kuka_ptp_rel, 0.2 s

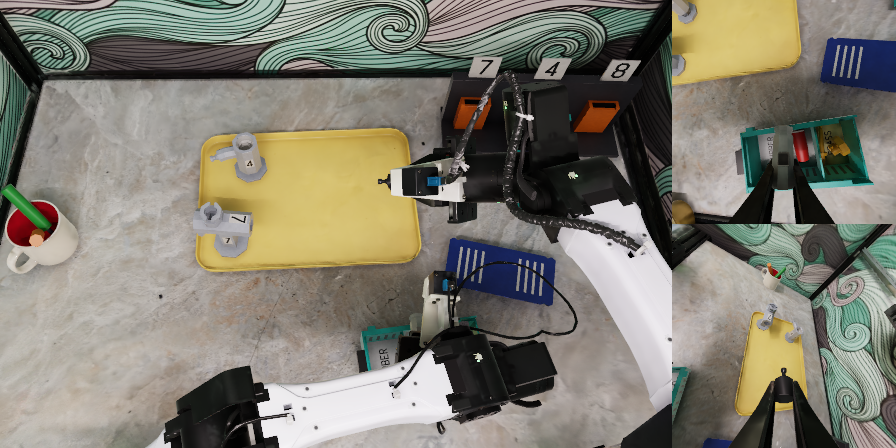R joints 14 93 82 -38 -48 -75, 364 -84 267, 26 82 -50, 86 4 50, 18. L joints -75 133 119 -75 -31 -72, 196 -119 106, 50 10 -86, -3 -99 -13, 20. Camera 3 2 901, 43 -1 -90, 0 -100 0

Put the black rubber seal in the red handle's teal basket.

R: GRIP(0.0)
L: PTP_REL {A1 0.03, A2 3.51, A3 5.51, A4 -3.42, A5 0.67, A6 -1.39}
L: GRIP(0.0)
